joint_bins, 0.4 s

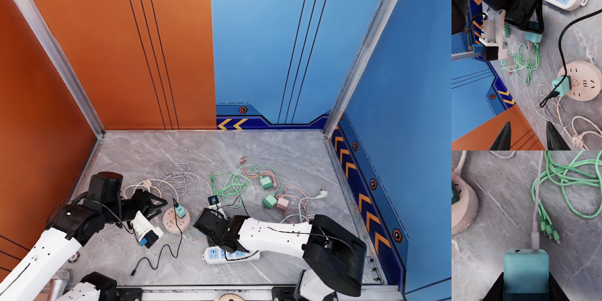R joints 63 90 49 -25 22 39, 212 -33 67, 51 17 -84, 32 -95 0, 39. L joints -20 52 49 -43 28 119, 217 139 215, 42 -65 -64, -30 57 -77, 37. Camera -124 -61 875, 65 0 -76, 0 -100 0

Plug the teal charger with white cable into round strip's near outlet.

125 104 117 150 125 99 76 128 128 128 128 128 128 103
